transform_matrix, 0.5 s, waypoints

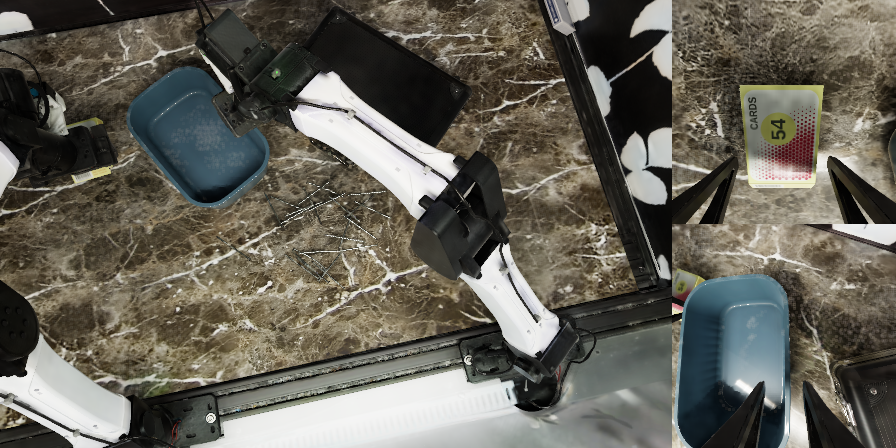R 471 74 96, 37 35 -86, 48 -87 -15, 40. L 465 363 24, 24 3 -97, 12 -99 0, 92. Camera 126 -9 747, 19 -5 -98, -20 -98 1
right matrix: 0.798 0.477 0.368 0.471 0.355 -0.866 0.354 0.074 0.487 -0.152 -0.860 0.096; gripper: 0.040
left matrix: 0.962 0.120 0.244 0.465 0.117 -0.993 0.025 0.363 0.245 0.004 -0.969 0.024; gripper: 0.092

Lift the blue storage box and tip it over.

right matrix: 0.792 0.484 0.372 0.472 0.359 -0.862 0.358 0.079 0.494 -0.150 -0.856 0.085
left matrix: 0.878 0.107 0.467 0.457 0.124 -0.992 -0.006 0.354 0.463 0.063 -0.884 0.114
